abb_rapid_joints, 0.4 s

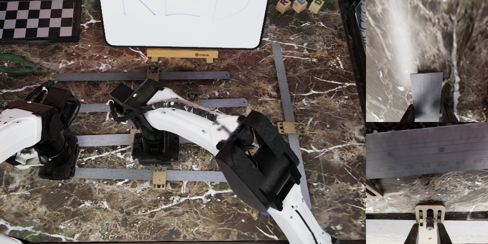R joints 52 133 104 -72 -12 51, 221 28 29, -28 -2 -96, -2 -100 2, 18. L joints -13 96 49 -51 1 -102, 212 244 16, -16 0 -99, 99 -4 -16, 30. Camera 3 -14 839, 38 -2 -93, -1 -100 2
T_ROB_R: MoveAbsJ [51.6,132.6,104.0,-72.3,-12.4,50.5], vmax, fine, tool0;
T_ROB_R: g_MoveTo 18.0;
T_ROB_L: MoveAbsJ [-13.1,96.1,48.5,-51.5,1.4,-102.0], vmax, fine, tool0;
T_ROB_L: g_MoveTo 29.9;

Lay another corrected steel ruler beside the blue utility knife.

T_ROB_R: MoveAbsJ [51.5,132.5,103.4,-71.6,-11.2,50.2], vmax, fine, tool0;
T_ROB_R: g_MoveTo 53.6;
T_ROB_L: MoveAbsJ [-13.2,96.1,48.2,-51.1,1.4,-103.2], vmax, fine, tool0;
T_ROB_L: g_MoveTo 56.1;
